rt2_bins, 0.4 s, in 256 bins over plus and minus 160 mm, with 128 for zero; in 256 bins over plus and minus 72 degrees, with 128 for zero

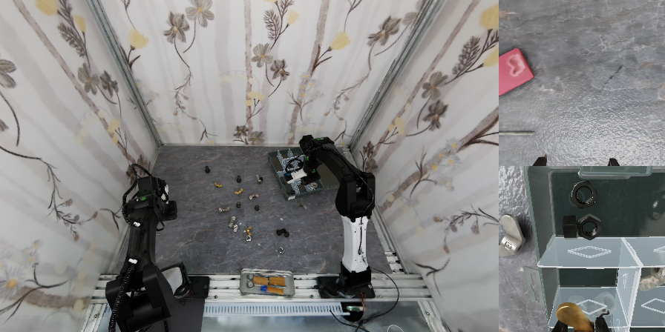R 424 -209 96, 0 0 -100, 96 26 -1, 16. L 237 376 137, 37 5 -93, 17 -98 1, 40. Camera -130 69 884, 63 -1 -77, 0 -100 2

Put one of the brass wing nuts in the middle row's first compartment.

0 128 130 128 128 128 128 255 128 128 128 128 128 128 149
